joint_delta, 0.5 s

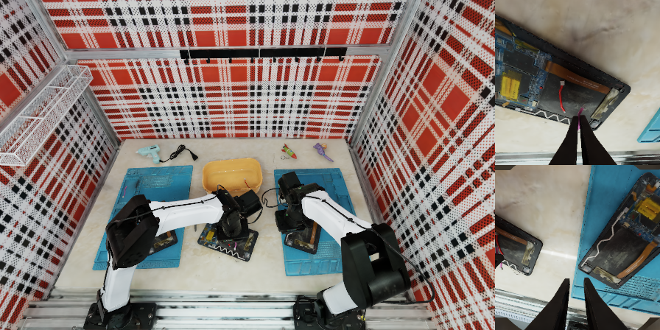R joints 19 84 54 -52 -5 9, 251 -200 81, 10 12 -99, 19 -98 -10, 19. L joints -56 118 86 -54 0 -62, 230 -26 42, 4 -5 -100, 11 -99 5, 2. Camera -135 -86 873, 65 2 -76, 1 -100 -2

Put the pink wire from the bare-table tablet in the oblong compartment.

R500500500500500500501 L511457493486502510498
